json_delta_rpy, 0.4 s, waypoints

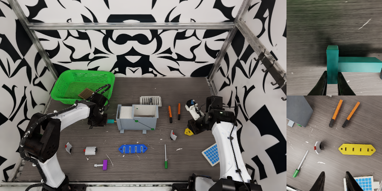R 261 -307 175, 38 17 -91, 42 -91 0, 32. L 347 176 29, 18 -3 -98, -4 -100 2, 15. Camera -108 -57 884, 62 -1 -79, -1 -100 1

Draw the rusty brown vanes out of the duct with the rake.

{"right": {"position": {"x": 0.7, "y": 0.3, "z": 0.8}, "rotation": {"roll": 0.0, "pitch": -0.3, "yaw": 0.0}}, "left": {"position": {"x": 2.7, "y": 63.0, "z": 7.3}, "rotation": {"roll": 1.6, "pitch": -0.5, "yaw": -0.6}, "grip": 0.00}}
